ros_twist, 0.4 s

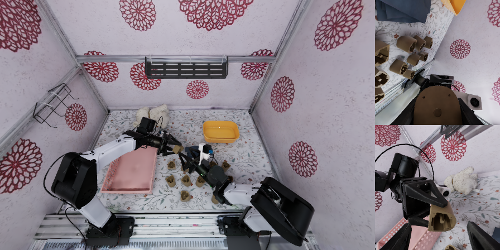R 278 -38 196, 73 68 7, 62 -61 -49, 71. L 313 8 182, -10 -92 -37, 41 -38 83, 45. Camera -52 -41 799, 64 -1 -77, -1 -100 0

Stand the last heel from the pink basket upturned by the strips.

right_twist: {linear: {x: 0.000, y: 0.000, z: -0.005}, angular: {x: -0.01, y: 0.02, z: 0.00}}
right_gripper: {position: 0.072}
left_twist: {linear: {x: 0.000, y: 0.001, z: 0.002}, angular: {x: -0.01, y: 0.00, z: 0.00}}
left_gripper: {position: 0.030}
